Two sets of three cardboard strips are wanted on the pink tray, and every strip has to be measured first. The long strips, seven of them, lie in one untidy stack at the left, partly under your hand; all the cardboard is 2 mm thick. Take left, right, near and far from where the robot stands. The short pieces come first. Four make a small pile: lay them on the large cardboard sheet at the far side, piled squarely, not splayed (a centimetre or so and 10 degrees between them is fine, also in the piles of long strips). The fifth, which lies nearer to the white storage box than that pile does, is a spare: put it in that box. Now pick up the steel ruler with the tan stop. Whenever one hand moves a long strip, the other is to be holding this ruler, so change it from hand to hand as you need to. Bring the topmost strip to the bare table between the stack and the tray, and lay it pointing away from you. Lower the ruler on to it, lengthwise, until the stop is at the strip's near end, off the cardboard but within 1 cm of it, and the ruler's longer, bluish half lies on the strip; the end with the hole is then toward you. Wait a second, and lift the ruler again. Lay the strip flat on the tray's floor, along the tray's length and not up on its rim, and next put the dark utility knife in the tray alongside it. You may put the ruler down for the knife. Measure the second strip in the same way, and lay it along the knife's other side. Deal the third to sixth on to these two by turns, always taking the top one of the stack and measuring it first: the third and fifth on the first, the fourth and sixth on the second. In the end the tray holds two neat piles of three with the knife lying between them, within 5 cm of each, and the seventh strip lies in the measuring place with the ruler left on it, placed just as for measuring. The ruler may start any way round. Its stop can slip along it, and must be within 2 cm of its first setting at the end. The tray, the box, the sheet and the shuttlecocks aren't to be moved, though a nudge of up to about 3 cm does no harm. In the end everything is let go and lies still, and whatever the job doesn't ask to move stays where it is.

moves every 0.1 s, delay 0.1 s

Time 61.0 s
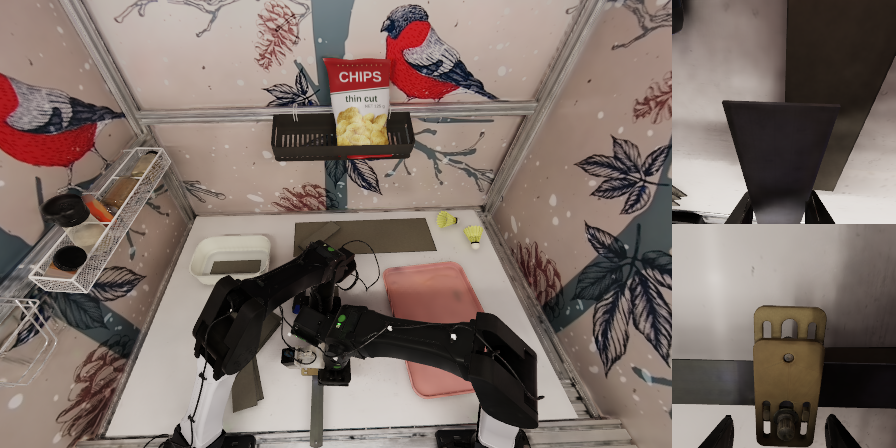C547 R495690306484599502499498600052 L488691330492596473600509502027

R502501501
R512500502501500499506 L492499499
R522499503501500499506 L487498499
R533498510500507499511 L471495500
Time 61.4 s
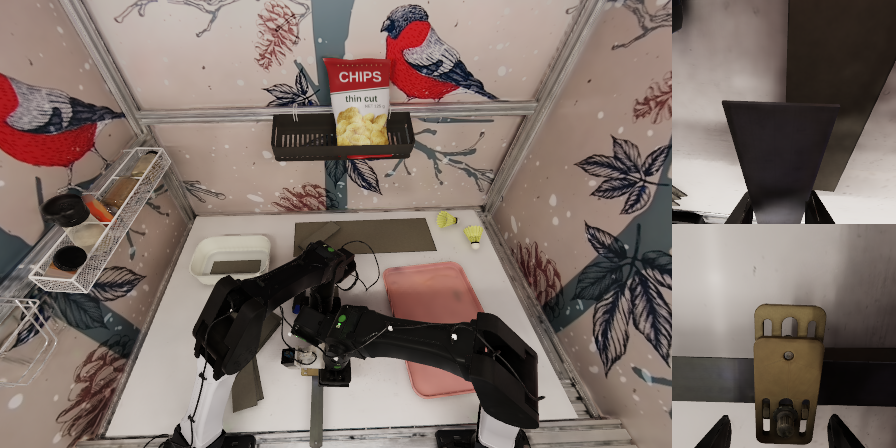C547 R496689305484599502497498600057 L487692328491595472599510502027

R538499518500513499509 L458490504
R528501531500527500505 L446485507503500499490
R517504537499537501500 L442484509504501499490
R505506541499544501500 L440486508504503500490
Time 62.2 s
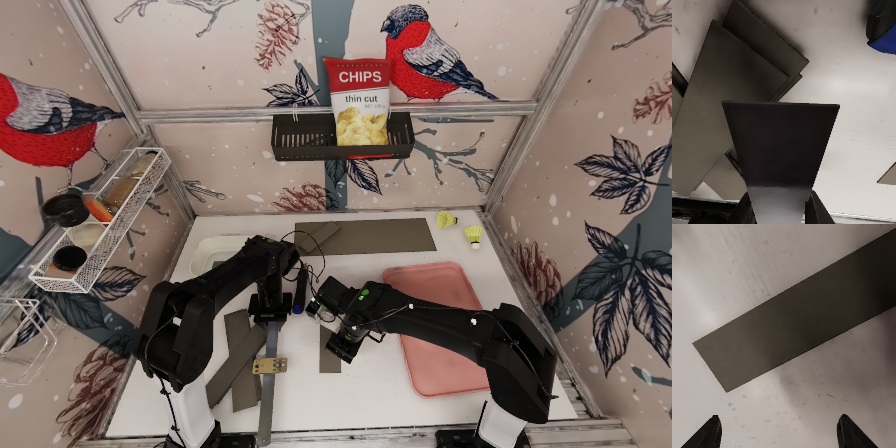C547 R503687323483598511553500585065 L456687330494596471599508507027

R490514546501554500507 L475494501501505501490
R491516542501553499509 L485495500501505502490
R492517540501553498505 L491496500501504502490
R496518534500548497506 L494496499501503502490
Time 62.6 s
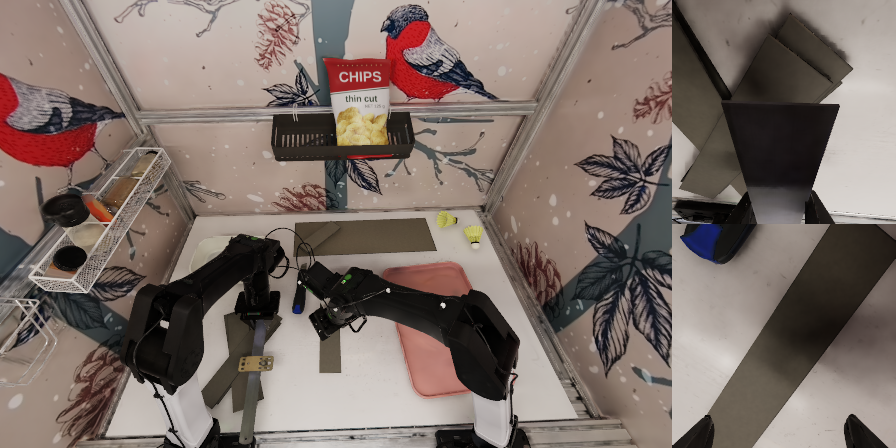C547 R496688336486597520586502551075 L450686331494596472600507504027

R501518529500544496500 L494496499
R506519522500535495500 L494496499
R509520518500529495500 L494496499
R511528514500520494500 L495496499
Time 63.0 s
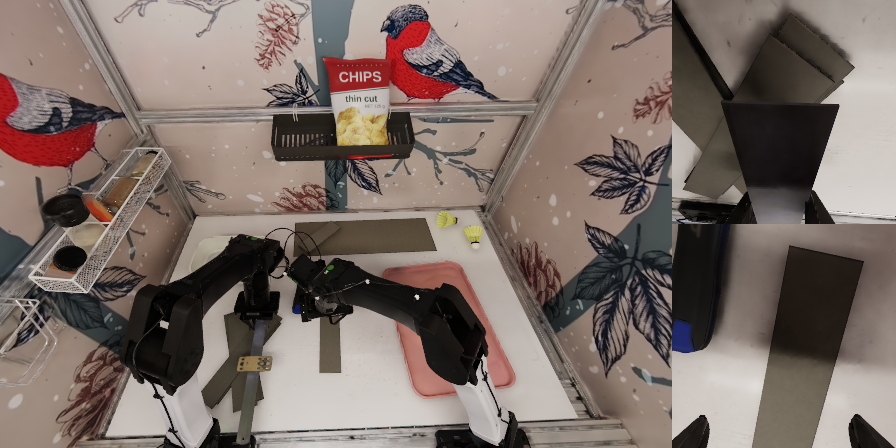C547 R491690344492597524598504517080 L450686331493596472600508502027

R511534511500514494500 L496498499
R511534509500509494500 L497499499
R510531509501507495500 L498500499
R511529508501505495500
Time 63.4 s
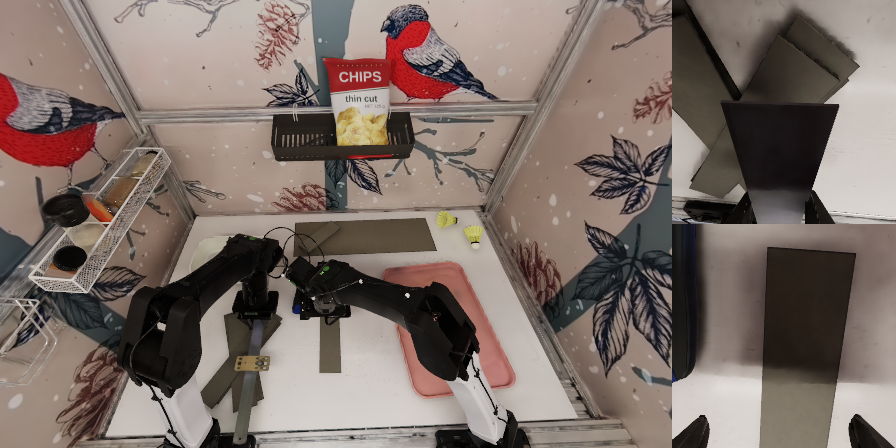C547 R491694345495597523600504507080 L448685331492596473600509502027

R512528507501505494500
R512529507501505494500
R512529506500505494500
R512526506500504494500
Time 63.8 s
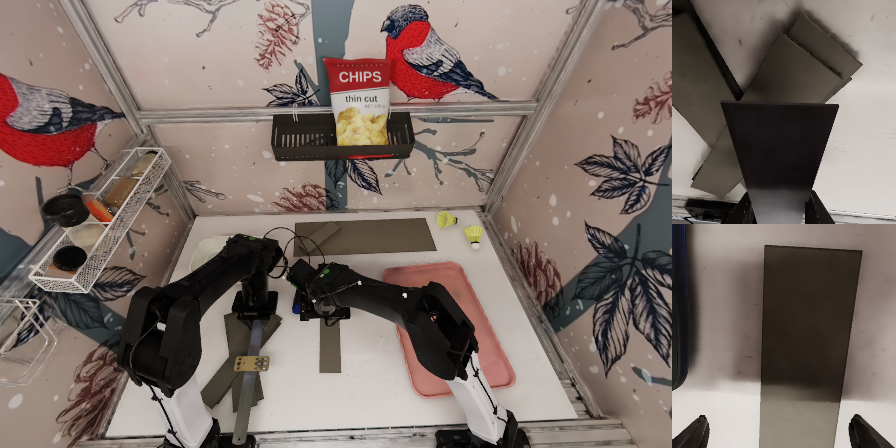C547 R490697346494597524600504506080 L448685330492596473600509502027

R512523506500504494500
R512521506500504494500
R512520505500504494500
R513521505500504493500
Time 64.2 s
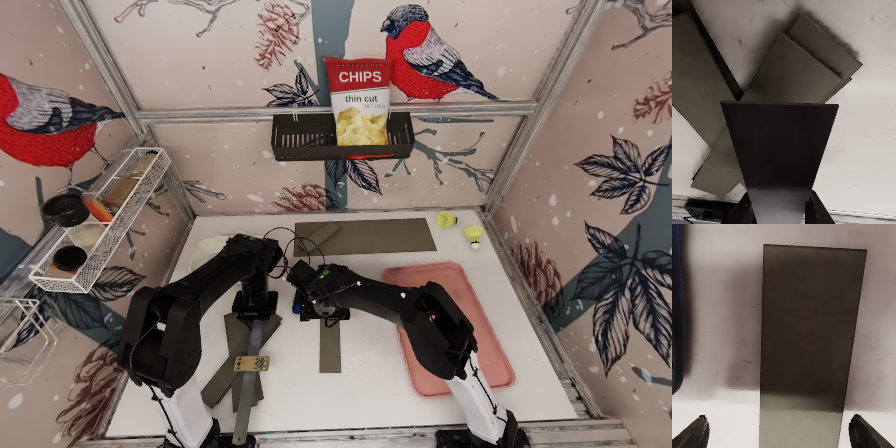C547 R490698346494597524600504506080 L448685330492596473600509502027

R513520505500504494500
R512518504500503494500
R508510502500502496500
R503503502
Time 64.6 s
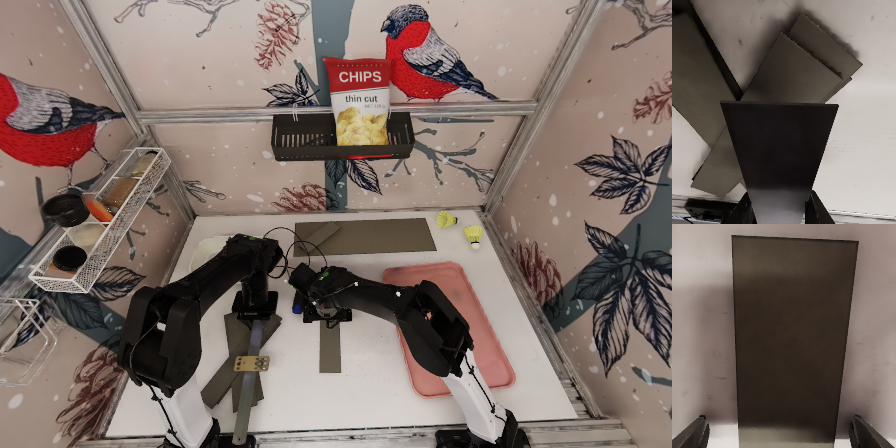C547 R493702347499597523600500504080 L448685330492596473600509502027

R503503501
R503503501
R502503501501501498464
R503503501500501498464
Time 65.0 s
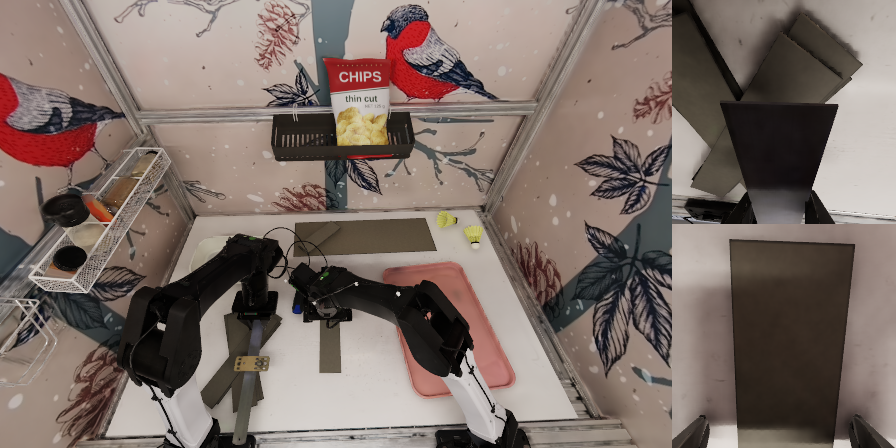C547 R493702347499597525600500503064 L448685330492596473600509502027

R503503499500500498480
R503503498499500498488
R503503498499500498488
R503503498499500498488
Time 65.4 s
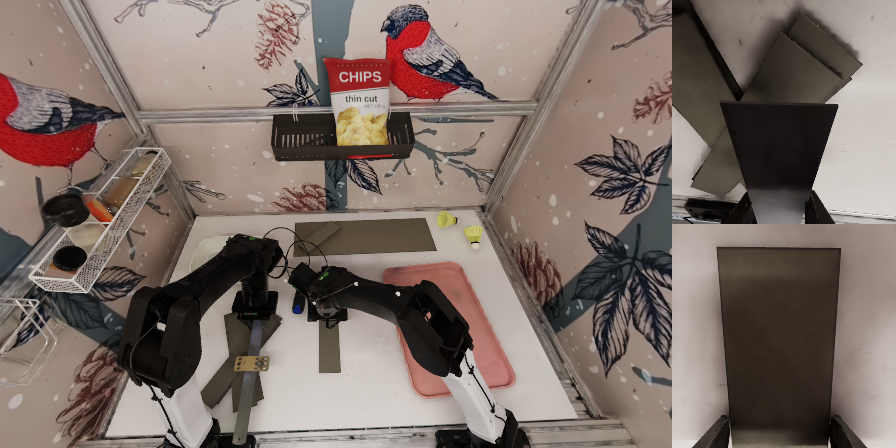C547 R493702348499597525600500503056 L448685330492596473600509502027

R503494498
R503485498
R503474499
R501464499
R519459499500498501490
R539457498500498502490
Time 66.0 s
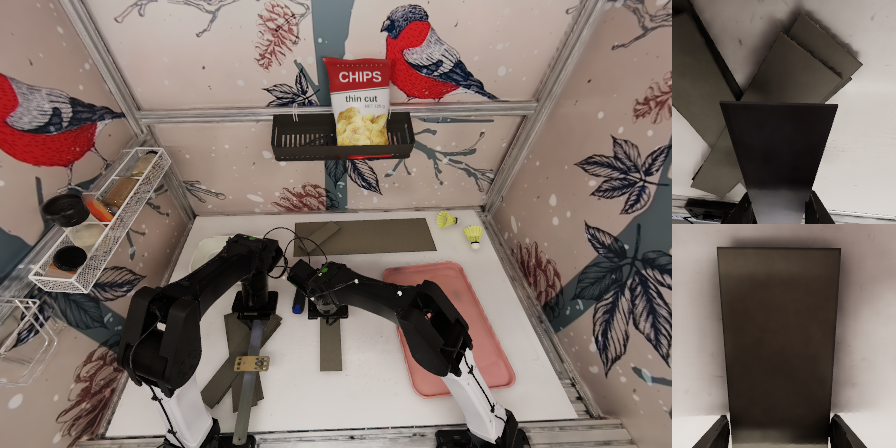C547 R494699348502597524600497502056 L448685330492596473600509502027

R564463497500496502490
R574465499501494504490
R575472500502492506490
R569479501503490507490
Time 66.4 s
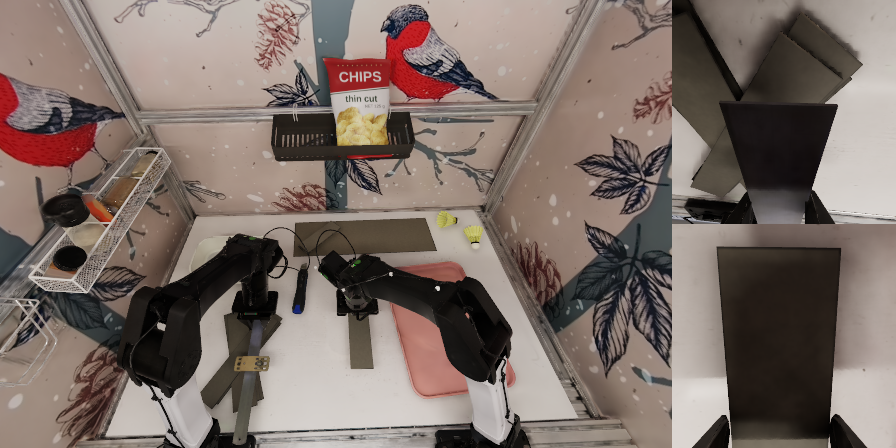C547 R518693347508597521600492500056 L448685330492596473600509502027

R563483502503489508490
R560484503504487508490
R551485504504487508490
R543486504505487508490
